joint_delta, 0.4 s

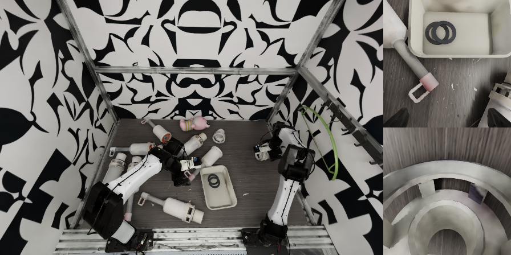R joints -19 132 110 -65 5 -113, 428 -472 34, 1 -10 -99, 100 6 0, 80. L joints -33 91 71 -50 27 46, 249 49 143, -1 -54 -84, -99 -9 7, 83. Camera -91 66 900, 65 -5 -76, -3 -100 4

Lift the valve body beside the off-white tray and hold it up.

R500500497502506498501 L481635651534462320499
